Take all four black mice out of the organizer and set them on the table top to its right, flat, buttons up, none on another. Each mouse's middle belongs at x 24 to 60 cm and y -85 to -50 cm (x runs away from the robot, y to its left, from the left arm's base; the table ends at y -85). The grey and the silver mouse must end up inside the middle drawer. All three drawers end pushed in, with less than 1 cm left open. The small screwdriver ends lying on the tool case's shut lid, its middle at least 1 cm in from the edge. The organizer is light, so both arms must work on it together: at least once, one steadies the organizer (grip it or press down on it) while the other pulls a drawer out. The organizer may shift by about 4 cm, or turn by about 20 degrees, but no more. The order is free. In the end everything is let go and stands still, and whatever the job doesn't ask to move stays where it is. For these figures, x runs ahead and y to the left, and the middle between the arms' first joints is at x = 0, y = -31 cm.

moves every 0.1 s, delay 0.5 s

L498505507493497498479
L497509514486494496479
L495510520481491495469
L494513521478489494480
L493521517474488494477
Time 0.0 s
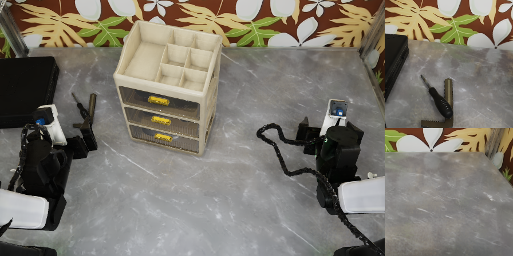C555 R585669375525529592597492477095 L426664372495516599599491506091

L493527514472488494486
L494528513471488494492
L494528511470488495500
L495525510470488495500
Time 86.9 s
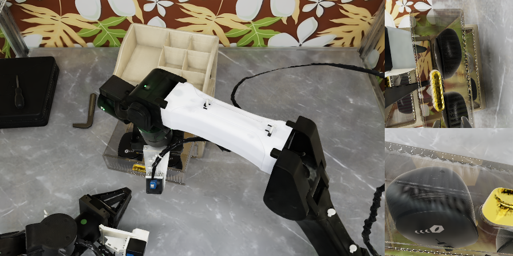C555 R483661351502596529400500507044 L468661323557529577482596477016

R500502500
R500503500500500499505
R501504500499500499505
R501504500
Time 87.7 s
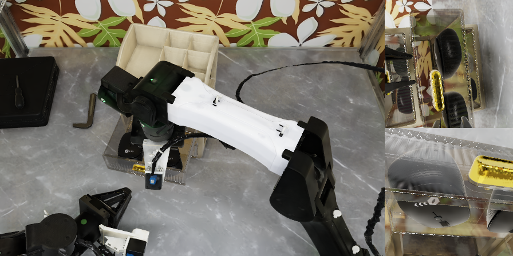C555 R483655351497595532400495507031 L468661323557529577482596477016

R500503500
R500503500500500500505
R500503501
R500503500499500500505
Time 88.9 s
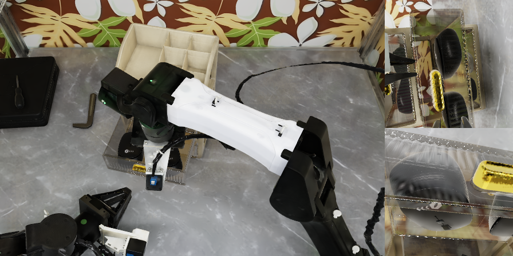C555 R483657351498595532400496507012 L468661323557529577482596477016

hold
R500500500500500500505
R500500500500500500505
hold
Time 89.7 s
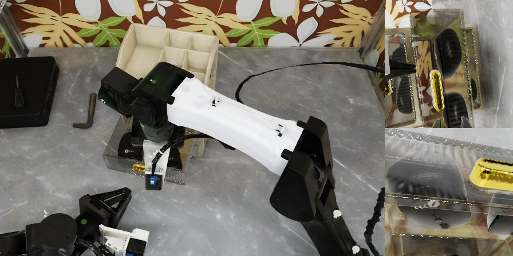C555 R483656351497595532400495507000 L468661323557529577482596477016

R502507492492509500540 L499521497494501505500
R502508490492509501531 L498524497493501506500
R502507490492509501523 L498524497493501505500
R503505492494507501507 L498520498494500504500
R502506492493507501500 L499516498495500503500
R502507491492508501500 L499512499497500502500
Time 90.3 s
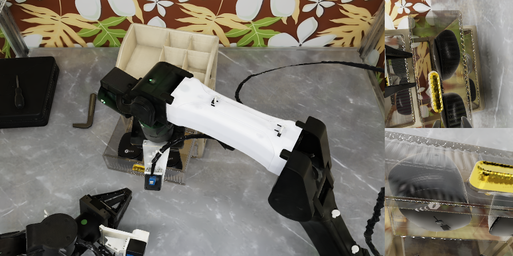C555 R483657351498595530401495510047 L468662323557532576480595475016

R502507491493508501500 L499510499497500502500
R502508490492509501500 L499509499
R502507490492509501500 L498508500
R502508490492509501500 L498507500
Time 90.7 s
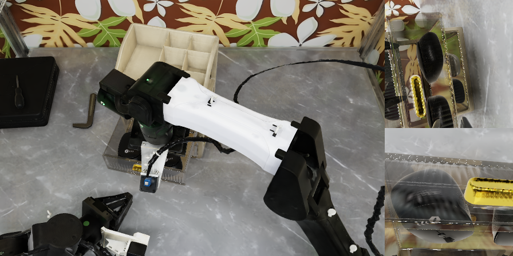C555 R483658349500597524402495518070 L468666322557536574477593471016

R501506493493506500500 L499505500
R501504495495504500500 L500503499
R500503496497503500500
R501502496497502500500
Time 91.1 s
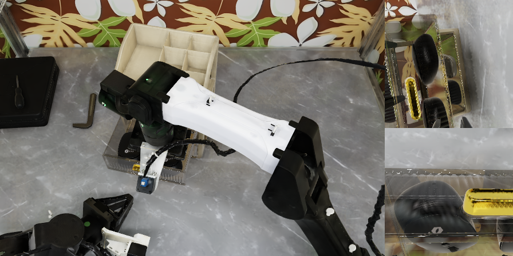C555 R483659347500598520403495524070 L468667322557538573477593470016

R501502496
R501502496
R500501497
R500501498
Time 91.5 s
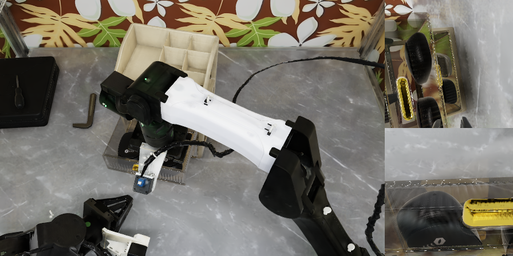C555 R484661346501599516404496528070 L467668322556539573476592469016

hold
hold
hold
hold
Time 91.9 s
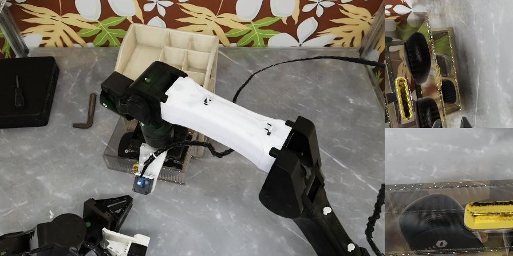C555 R484661345501599514404497529070 L467668322556539573476592469016

R500504500500500499500
R501509499499500498500
R501513499498500497500
R501515498498500496500
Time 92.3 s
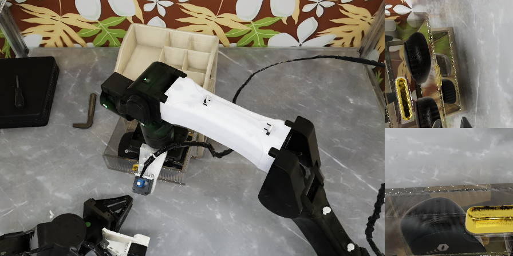C555 R484661345501599513405497530070 L467668322556539573476592469016

R501516498498500496500
R502514498498500497500
R502509498
R502507499
R499506499
R498506500
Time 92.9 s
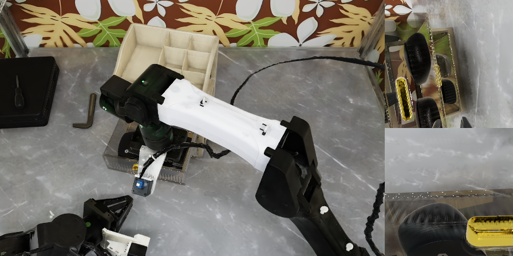C555 R484664345504599512405500530070 L467668322556539573476592469016

R497507501
R496507501
R494505502
R493503503
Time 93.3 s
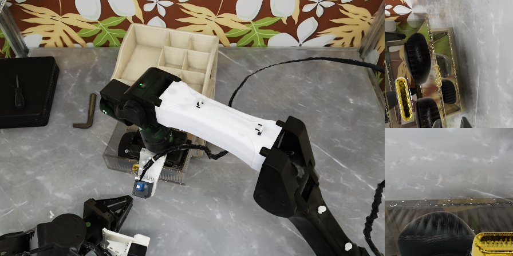C555 R484666345505599511405501530070 L467668322556539573476592469016

R494504504501499501495
R495504503501499500495
R495504502
R494504502
R496504502
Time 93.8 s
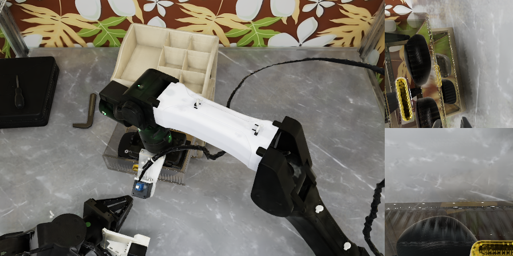C555 R483667345505599511405502530070 L467668322556539573476592469016

R497504502
R498500502501500501500
R499495501502500502500
R498486503504500505507
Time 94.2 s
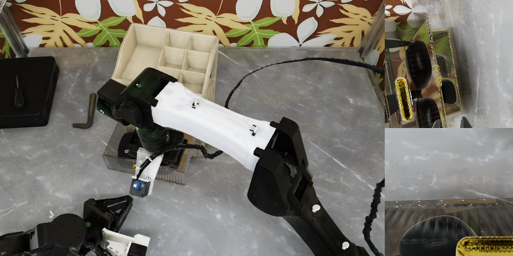C555 R482667346505599511405501530065 L467668322556539573476592469016

R497477504505500507507
R499472508505494508500
R501467510505488508500
R503464513505483509500
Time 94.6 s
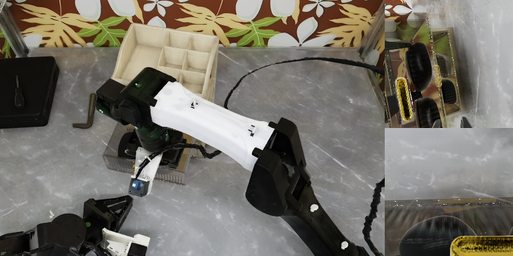C555 R482667346505599511405501531066 L467668322556539573476592469016

R503463514505479509500
R500469509505483507500
R497475504504487506500
R498481501504492505500
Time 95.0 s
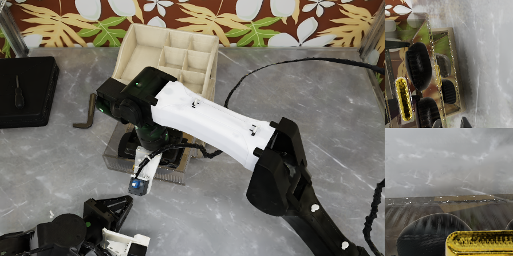C555 R482665347502599512404499528072 L467669322556539573476592469016

R498484498503494504500
R499484499503495504500
R499486499502496503500
R499492499501497502500
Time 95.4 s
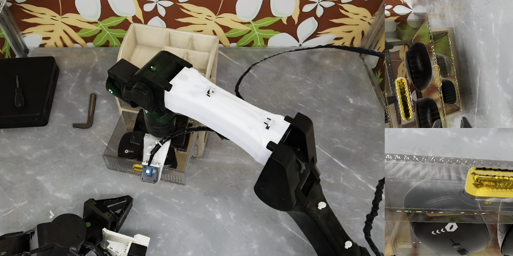C555 R483660352496599514402494517072 L467669322556539573476592469016

R499498499
hold
hold
R498512496500498495500
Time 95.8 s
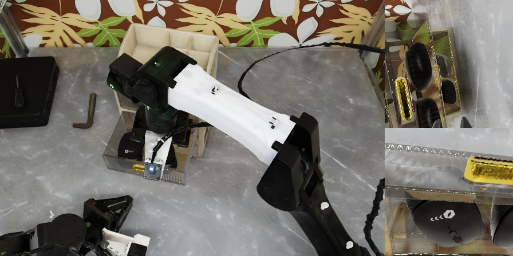C555 R483656352493599516401491513072 L467669322556539573476592469016

R498521493500497492500
R498528492500497489500
R502531496499498488500
R505534501498500488500
R508533504498501489500
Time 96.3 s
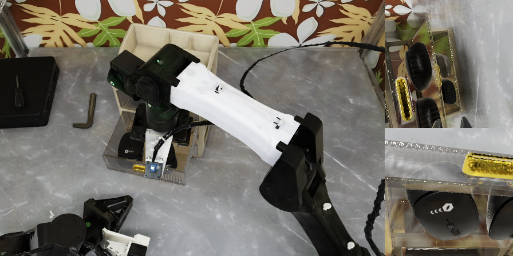C555 R483655351492598516401490512072 L467669322556539573476592469016

R508530504498501490500
R508528504498501491500
R507528505498501491500
R507527505498501491500
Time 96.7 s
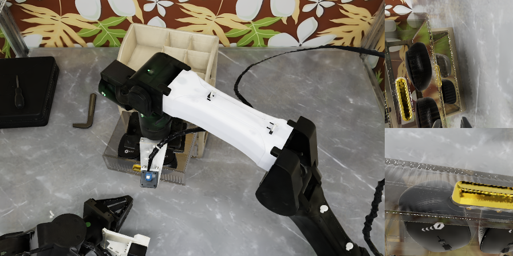C555 R480659348495599515400494508072 L467669322556539573476592469016

R507527505498501491500
R507525504498501492500
R508523504499501493500
R508521504499501493500
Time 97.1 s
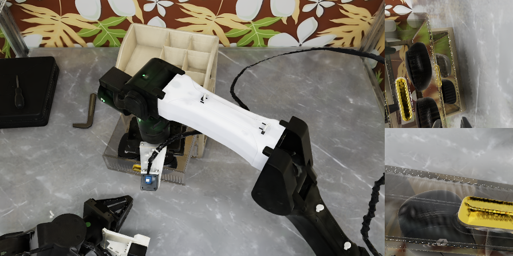C555 R481662348498599514400497508072 L467669322556539573476592469016

R507521504499501493500
R506517505500501494500
R506517505500501494500
R506517505500501494500
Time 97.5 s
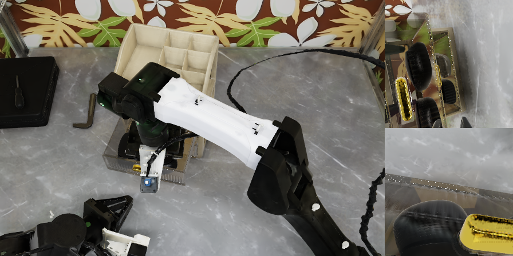C555 R481665348501599513400500508072 L467669322556539573476592469016

R506517505499501494500
R506517504499501494500
R505515504499501495500
R504508502500500497500
R503503500
R502501499
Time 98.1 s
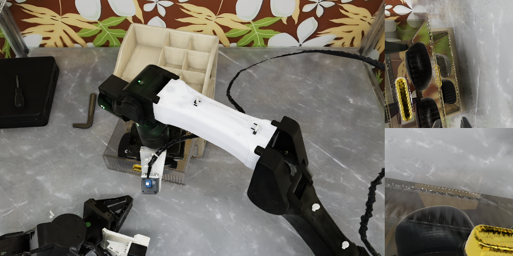C555 R482667348503599512400502508072 L467669322556539573476592469016

R501500498
R501500498
R501500498
R501500498
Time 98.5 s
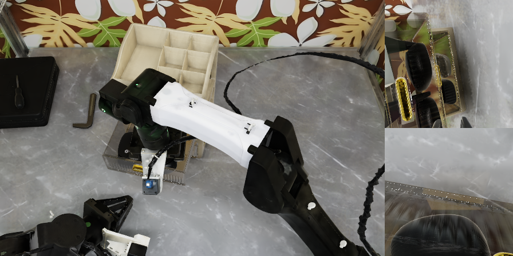C555 R483670349507599513401506509072 L467669322556539573476592469016

R501499498
R501499498
R501499498
R501499498
R500499498
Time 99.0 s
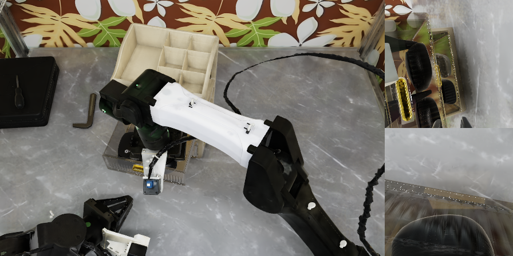C555 R483671349507599513401506509072 L467669322556539573476592469016

R501499498499500499495
R501500498499500499495
R501499498499500500490
R500499499499500500490
R499499499499500500490
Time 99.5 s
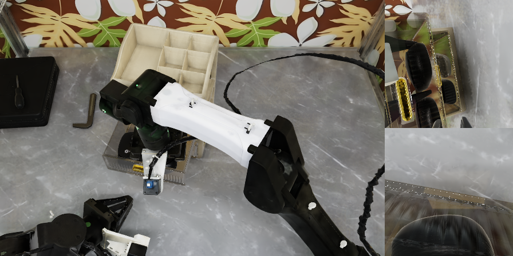C555 R483671349507599513401506509072 L467669322556539573476592469016

R499499499499500500495
R499500499500500500495
R497498502501500501495
R497496503501500502505
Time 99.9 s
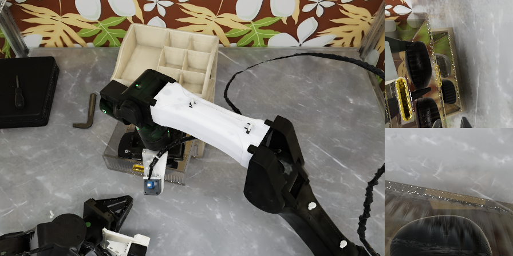C555 R483671349507599512401506509065 L467669322556539573476592469016

R496492503502500503500
R496488504503500504500
R495481505505500506500
R494473505506500508500
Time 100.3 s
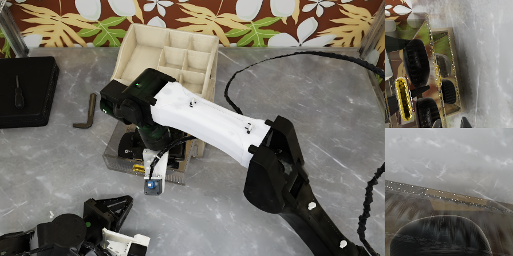C555 R484670349508599511401507509065 L467669322556539573476592469016

R494461505508500511500
R493449506510500514500
R492434502512500518500
R490426498513500520500
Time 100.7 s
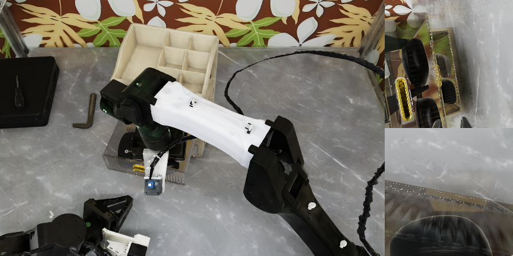C555 R484669348508599511401507509065 L467669322556539573476592469016

R491441498511500516500
R492460499508500512500
R495478502505501508500
R497487505504502505500
R498487506504503505500
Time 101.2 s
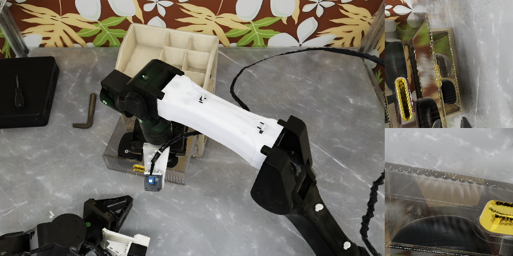C555 R483658348499599517400498508065 L467669322556539573476592469016

R498487506504503505500
R498488506504503505500
R498488505504502505500
R499491505503502504500
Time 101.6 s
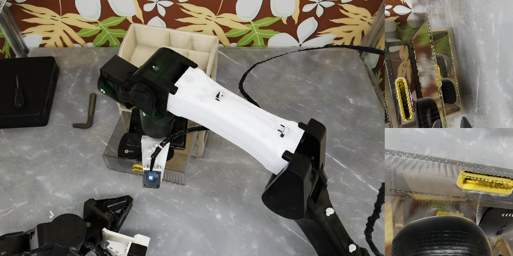C555 R482651346493598520401491506065 L467669322556539573476592469016

R500496504502502502500
R500501503
R500504502
R500504501
R500504501
R500504500
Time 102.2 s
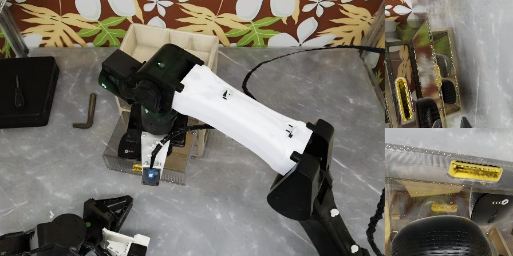C555 R481647347488596523401486507065 L467669322556539573476592469016

R500504500
R500504500
R500504500
R500503500
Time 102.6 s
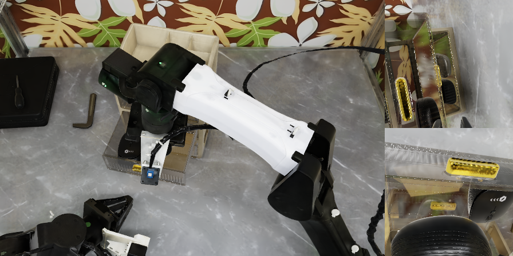C555 R481647347488596524401486508065 L467669322556539573476592469016

R500502500
R499502500
R513499495498505499500
R526497489497509499500
R537492484496513499500
R542484484498514501500
R542483487499514503500
R544492488498514502500
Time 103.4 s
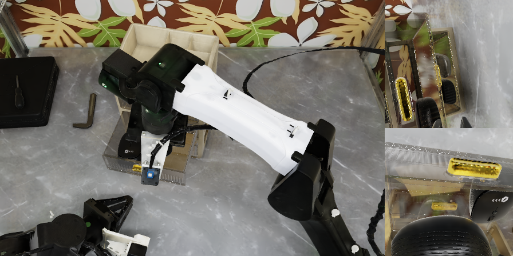C555 R482649346491597522401489509065 L467669322556539573476592469016

R543500493498513501500
R541505497498513501500
R539505499498512501500
R539505503499512501500
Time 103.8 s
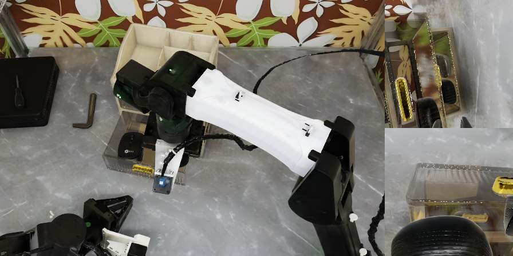C555 R494649342497598519402493521065 L467669322556539573476592469016

R538506506499511501500
R538507507499510501500
R537509508499510501500
R536510508499509502500
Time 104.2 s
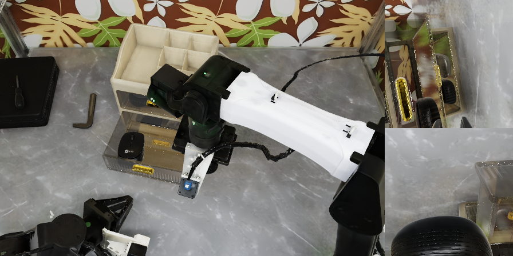C555 R509653340503599516406498535065 L467669322556539573476592469016

R535510509499509502500
R534511510499508502500
R533512510499507502500
R532513510499506501500
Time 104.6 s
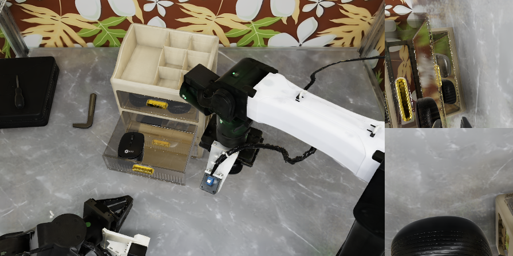C555 R523658343508599513412501548065 L467669322556539573476592469016

R532515510499506501500
R531516511500507502500
R531517511500507502500
R528519510500507502500
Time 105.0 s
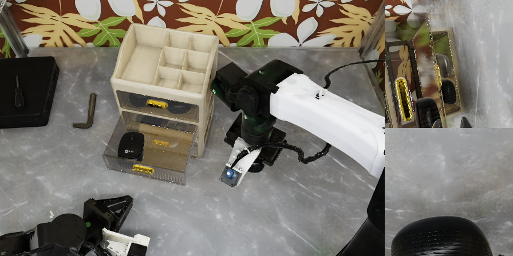C555 R537663347512599509420504560065 L467669322556539573476592469016

R525523510501508501500
R522526510500508501500
R513519507500505501500
R505521505
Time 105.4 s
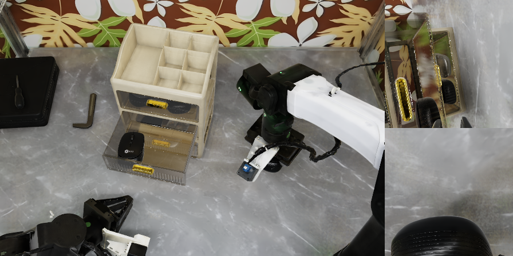C555 R549671351514599505428507569065 L467669322556539573476592469016

R499523502
R498525499
R498523500
R497517501
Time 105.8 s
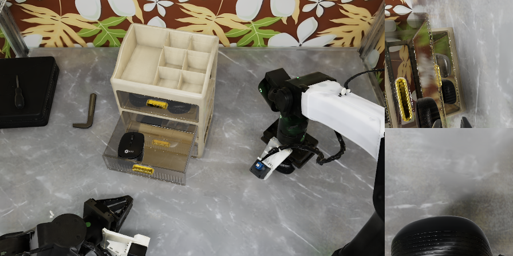C555 R558678354515599503436507577065 L467669322556539573476592469016

R497513501
R497511500
R498511499
R498511498
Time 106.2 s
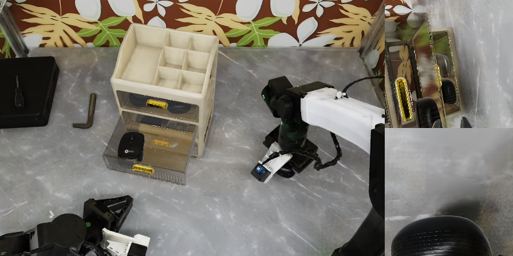C555 R559686354515599503437507577065 L467669322556539573476592469016

R499511497
R499510497
R499509497
R498506497
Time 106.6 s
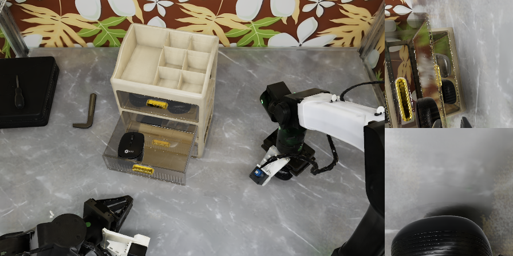C555 R559690355515599505437505578065 L467669322556539573476592469016

R499504497498498500500
R499503496498498500500
R499503496497498500500
R499502495497498500500
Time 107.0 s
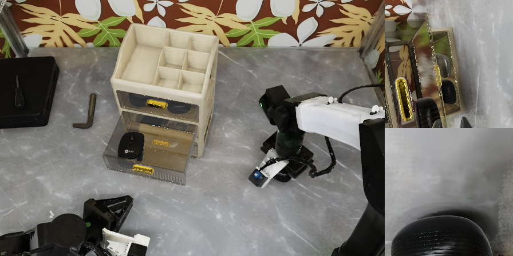C555 R559692355514599505437505578065 L467669322556539573476592469016

R499502495497498500500
R499501496
R499500496
R499500496
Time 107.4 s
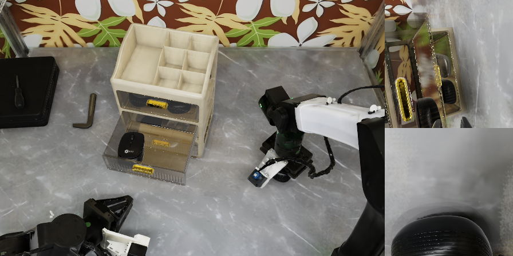C555 R559692355514599506437505578065 L467669322556539573476592469016

R499500497
R499500498
hold
hold
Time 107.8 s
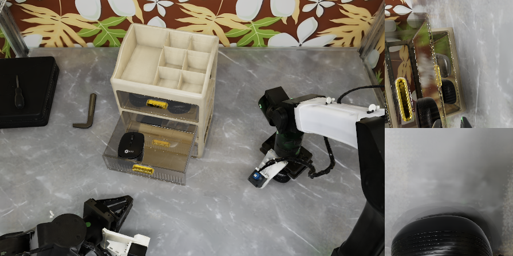C555 R559693355515599505436506577065 L467669322556539573476592469016

hold
hold
R499500500501500500515
R499500501501500500515
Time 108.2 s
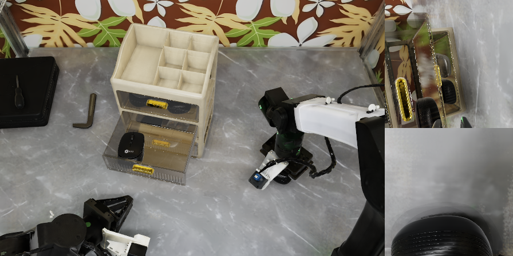C555 R559693354515599503436507576065 L467669322556539573476592469016

R500500501501500500509
hold
hold
hold
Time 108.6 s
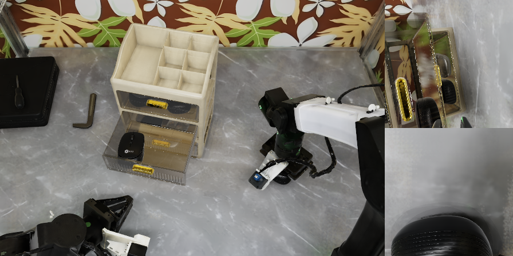C555 R559693354514599503436507576069 L467669322556539573476592469016

R500481500
R499462500
R485445496502493503500
R470435493504486505500
R456439482503480507495
R450446475501479507495
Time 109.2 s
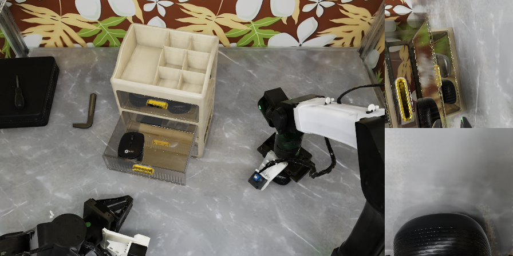C555 R558693354514599503435507576079 L467669322556539573476592469016

R457458477499483506493
R465466482499488505495
R471471486500491504500
R472472488501492504500
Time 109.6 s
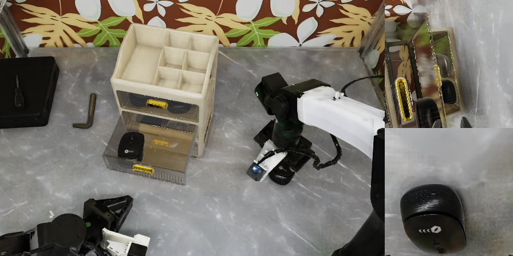C555 R547674353508599511425499566075 L467669322556539573476592469016

R470473489501492505500
R470474491501493505500
R469476492501494505500
R468478492500494505500
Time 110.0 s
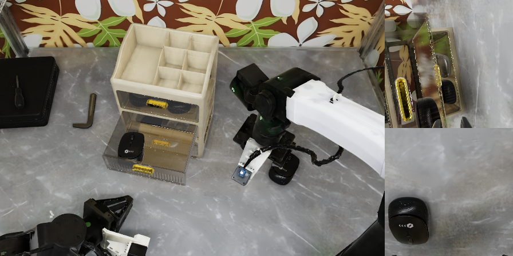C555 R536665349502599512416495554070 L467669322556539573476592469016

R465480494500495505500
R462479495500495506500
R459479496500494507500
R469485497499496505500
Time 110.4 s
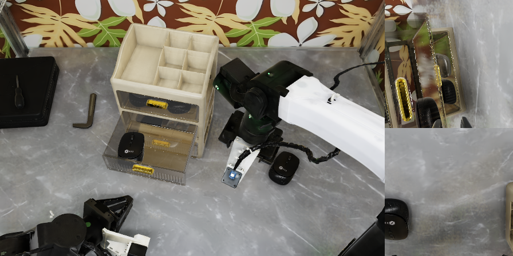C555 R526657346496599515411490544070 L467669322556539573476592469016

R468488499499497505500
R465490500499497505500
R456489501500496507500
R467492500500497506500
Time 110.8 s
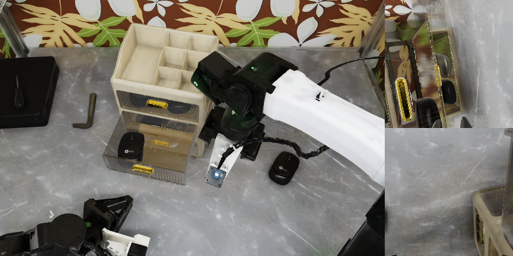C555 R514651344490598516408485536070 L467669322556539573476592469016

R467494502500497506500
R464494504500497507500
R453493507500496508500
R464495504500497507500
